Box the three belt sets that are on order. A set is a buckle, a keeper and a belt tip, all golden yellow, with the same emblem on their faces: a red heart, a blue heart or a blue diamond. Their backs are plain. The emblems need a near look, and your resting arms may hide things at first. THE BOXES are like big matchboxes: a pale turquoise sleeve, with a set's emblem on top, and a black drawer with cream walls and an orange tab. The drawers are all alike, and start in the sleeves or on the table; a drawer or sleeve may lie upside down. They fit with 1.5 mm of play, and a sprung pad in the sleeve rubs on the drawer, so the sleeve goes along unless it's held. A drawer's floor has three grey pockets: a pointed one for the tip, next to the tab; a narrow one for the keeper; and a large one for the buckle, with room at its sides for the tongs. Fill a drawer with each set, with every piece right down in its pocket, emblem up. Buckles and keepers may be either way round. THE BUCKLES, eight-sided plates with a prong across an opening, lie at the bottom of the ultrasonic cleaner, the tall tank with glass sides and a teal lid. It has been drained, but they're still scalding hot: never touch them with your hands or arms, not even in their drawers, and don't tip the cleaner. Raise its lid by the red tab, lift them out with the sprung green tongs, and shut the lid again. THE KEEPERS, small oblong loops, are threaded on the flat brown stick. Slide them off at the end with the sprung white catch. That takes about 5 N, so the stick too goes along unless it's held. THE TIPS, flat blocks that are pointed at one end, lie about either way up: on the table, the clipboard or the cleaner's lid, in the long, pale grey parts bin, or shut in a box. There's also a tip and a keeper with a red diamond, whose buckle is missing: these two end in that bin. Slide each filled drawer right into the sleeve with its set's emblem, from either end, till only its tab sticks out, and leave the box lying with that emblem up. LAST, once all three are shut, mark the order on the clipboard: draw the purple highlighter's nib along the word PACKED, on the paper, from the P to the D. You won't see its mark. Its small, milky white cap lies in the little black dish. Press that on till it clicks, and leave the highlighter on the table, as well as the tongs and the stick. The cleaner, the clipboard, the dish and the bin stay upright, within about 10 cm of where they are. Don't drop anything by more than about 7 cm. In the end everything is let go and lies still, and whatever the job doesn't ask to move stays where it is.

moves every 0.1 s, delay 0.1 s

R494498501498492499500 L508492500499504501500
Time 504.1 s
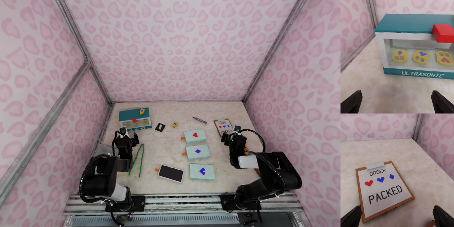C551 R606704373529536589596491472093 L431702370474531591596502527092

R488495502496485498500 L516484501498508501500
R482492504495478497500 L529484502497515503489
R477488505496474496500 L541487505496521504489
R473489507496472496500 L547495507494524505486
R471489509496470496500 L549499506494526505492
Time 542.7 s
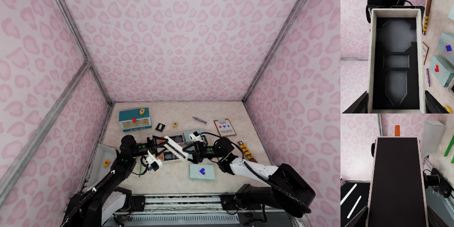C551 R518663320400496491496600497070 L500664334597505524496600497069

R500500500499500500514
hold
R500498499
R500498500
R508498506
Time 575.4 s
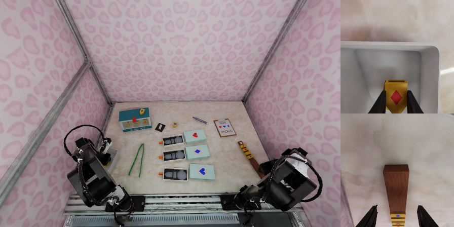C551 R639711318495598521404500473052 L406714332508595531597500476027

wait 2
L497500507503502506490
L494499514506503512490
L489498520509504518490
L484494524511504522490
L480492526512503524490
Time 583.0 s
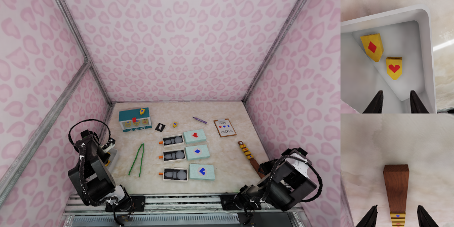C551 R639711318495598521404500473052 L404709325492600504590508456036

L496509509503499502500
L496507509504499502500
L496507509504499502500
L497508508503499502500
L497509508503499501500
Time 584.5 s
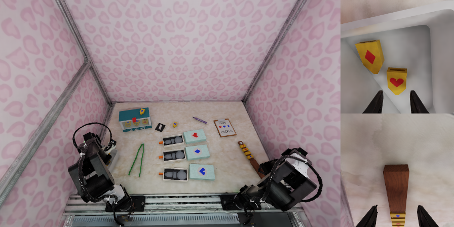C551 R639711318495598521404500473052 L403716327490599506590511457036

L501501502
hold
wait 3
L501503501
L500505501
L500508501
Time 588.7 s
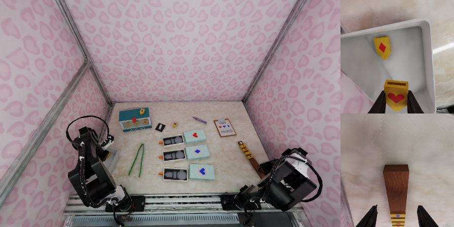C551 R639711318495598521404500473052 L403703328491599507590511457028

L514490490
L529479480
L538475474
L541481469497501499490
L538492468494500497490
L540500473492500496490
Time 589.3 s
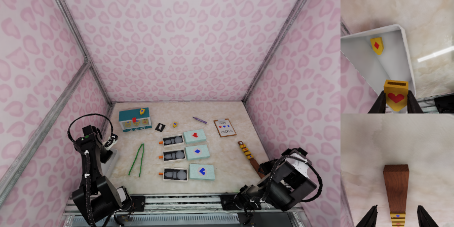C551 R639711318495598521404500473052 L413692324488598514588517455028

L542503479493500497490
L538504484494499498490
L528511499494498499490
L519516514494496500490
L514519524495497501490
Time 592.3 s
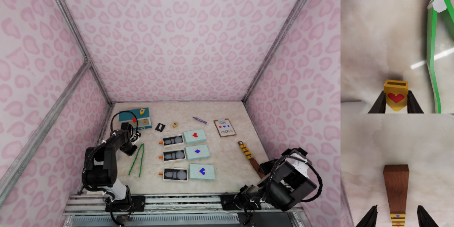C551 R639711318495598521404500473052 L436720345493599508586510451028

L498502499
hold
hold
hold
hold
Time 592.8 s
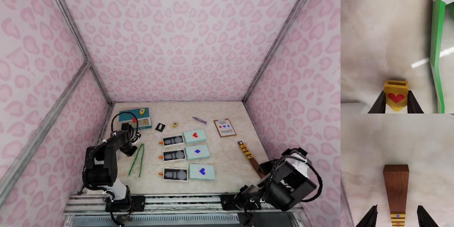C551 R639711318495598521404500473052 L436721344492599508586511451028

L500500500500500500521
L500500499500500500521
L500500500500500500519
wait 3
L501485500
L501471499
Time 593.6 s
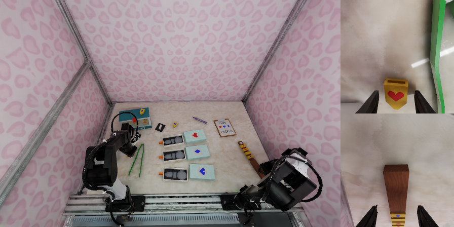C551 R639711318495598521404500473052 L436721344492599507586511451048

L500460500500500499500
L499452502502499497500
L499467501502499494500
L501485496501500491500
L501498495500501489500
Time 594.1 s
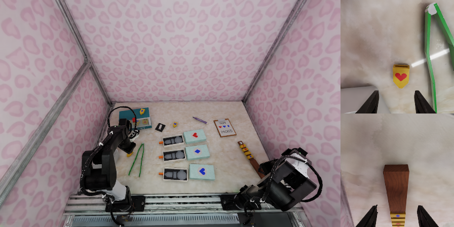C551 R639711318495598521404500473052 L435711345493599508587510451048

L503501498501502488500
L505502498501502489500
L506501499501502492500
L506500501501502494500
L505499501501501496500
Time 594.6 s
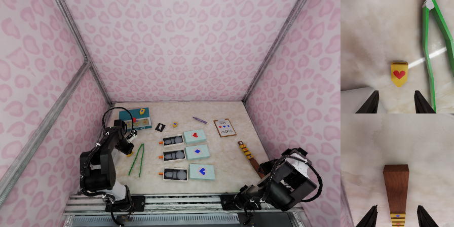C551 R639711318495598521404500473052 L435712344502600508587502451048

L504499501501500496500
L503499501501500497500
L503499501
L502499501
hold
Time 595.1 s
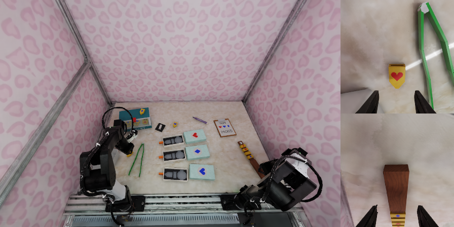C551 R639711318495598521404500473052 L436712344505600508587500451048

hold
hold
hold
L500507501
L501514501
L501514501
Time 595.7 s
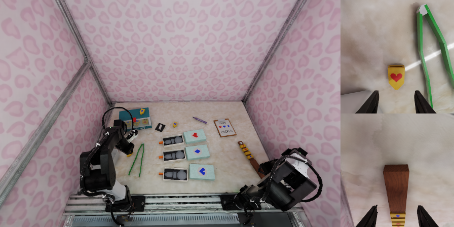C551 R639711318495598521404500473052 L436713344506599509587500451048

L501515502
L501514504
L501514503
L501513502
L501510502
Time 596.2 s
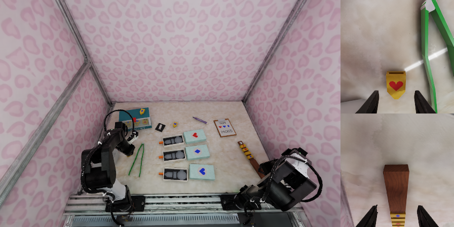C551 R639711318495598521404500473052 L436717344506599509587499451048

L501510502
L501511501
L502512500
L502509500
L502506501
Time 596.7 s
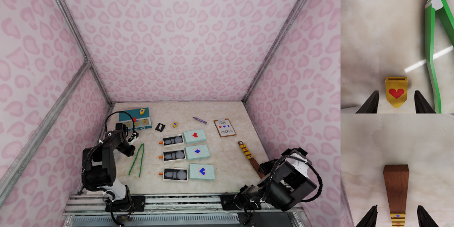C551 R639711318495598521404500473052 L436720345506599509587500451048

L501504501
L501504500
L502504499
L502504499
L501503499
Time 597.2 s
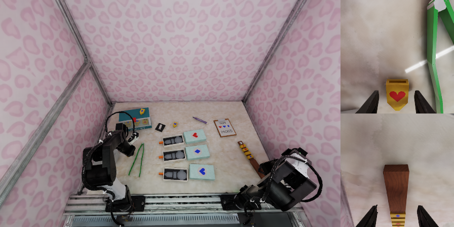C551 R639711318495598521404500473052 L436721345506599510587500451048

L500502499
hold
hold
hold
L500500499500500500460
L500500500500501500460
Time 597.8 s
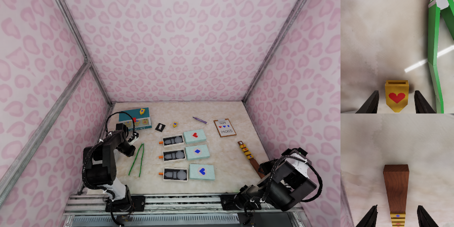C551 R639711318495598521404500473052 L436722345506599509587499451038

L500500500500501500471
L500499500500501500473
L500499500500501500473
L500499500500500500473
L500486500
L500472500
L512457504501505500490
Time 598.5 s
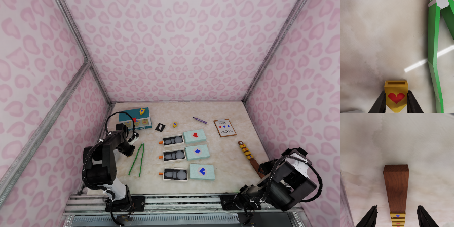C551 R639711318495598521404500473052 L436721344506600508587499451027

L523444510502510500490
L534449512503514500490
L538460510501515500490
L538471505499515500490
L539479507498516500490
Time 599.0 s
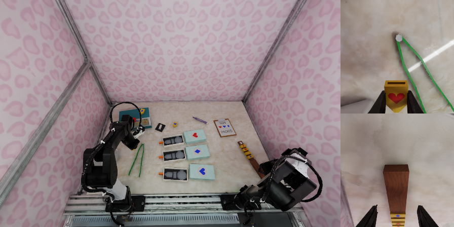C551 R639711318495598521404500473052 L447706350507599509579500438027

L540486511499516500490
L538493511499516500490
L539495511499516500490
L540494514500517500490
L539493516501517500490
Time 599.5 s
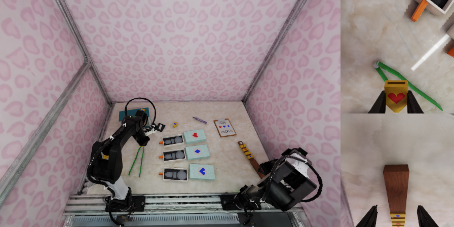C551 R639711318495598521404500473052 L463704354508600505563499423027

L540495515501517500490
L540496515501517499490
L539497514501517499490
L539502514501517499490
L540505514500517499490
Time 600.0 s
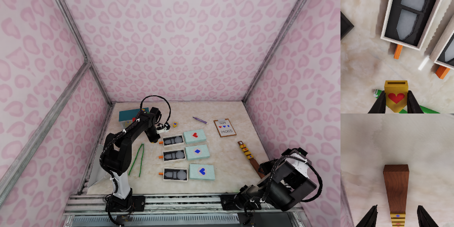C551 R639711318495598521404500473052 L478705360509600504545500411027

L539507514500517499490
L528504510500513499490
L522504507501510499490
L519503507501509498490
L520504508501508498490
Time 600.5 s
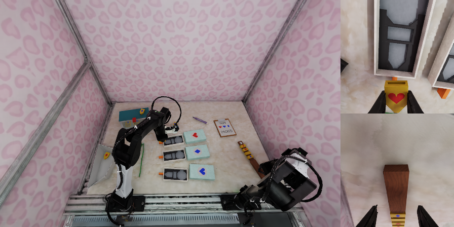C551 R639711318495598521404500473052 L490710364509600501529499404027

L519505509502508498490
L517503508502507498490
L515501508502505497490
L515499509502505497490
L514499508502504497490
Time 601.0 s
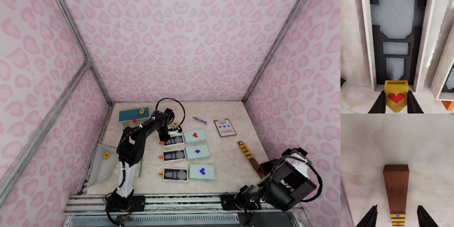C551 R639711318495598521404500473052 L494714365508600500522498402027

L514500507502505498490
L514500507502505498490
L512498506502504498490
L510496506502503497490
L507495505502502497490
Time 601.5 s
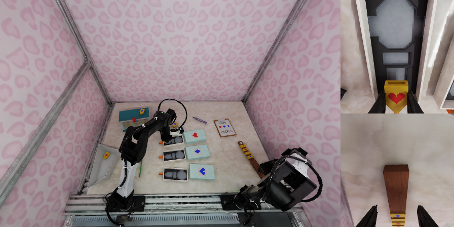C551 R639711318495598521404500473052 L496716366508600500518498402027

L507494505502501497490
L507494505502501498490
L506494504
L506495504
L504497501
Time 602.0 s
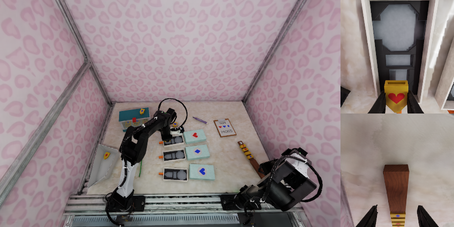C551 R639711318495598521404500473052 L497715367509600501518500402027

L502499500
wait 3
L500504499
L501507497
L501509496
L500510495
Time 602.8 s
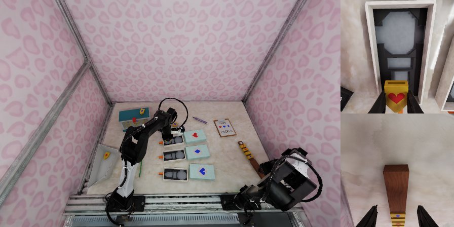C551 R639711318495598521404500473052 L499714368511599502517501401027

L498513494
L497514495
L496515495
L496513496
L496511495
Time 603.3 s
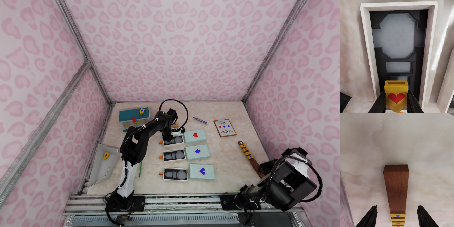C551 R639711318495598521404500473052 L499716368511599503516501401027

L497509496
L496508495
L496508495
L496507495498499501490
L496506495
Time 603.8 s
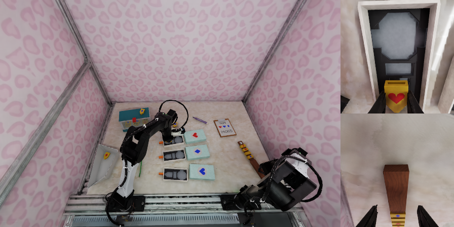C551 R639711318495598521404500473052 L499718367511599503516501401027

L498503497
L499502499
hold
hold
hold
